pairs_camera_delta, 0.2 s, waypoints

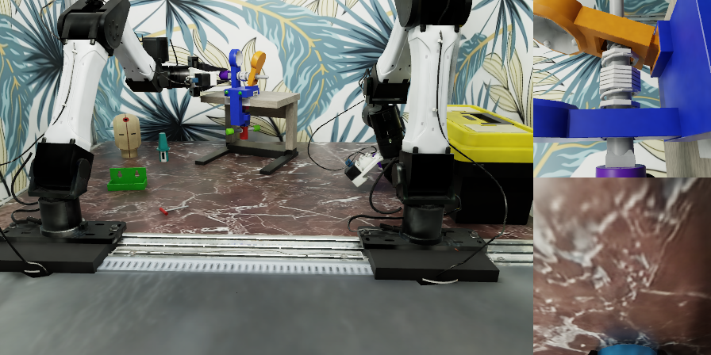R 312 27 969, 34 91 24, 20 -32 93, 32. L -119 -276 1160, 94 -10 32, 0 95 30, 26. Camera 354, 0 -95 -32

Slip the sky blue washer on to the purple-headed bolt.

R: position x=+0 y=+0 z=+0 grip=-32 | L: position x=+0 y=+0 z=+1 rotation rx=-0.1 ry=-1.5 rz=-0.3 grip=-26
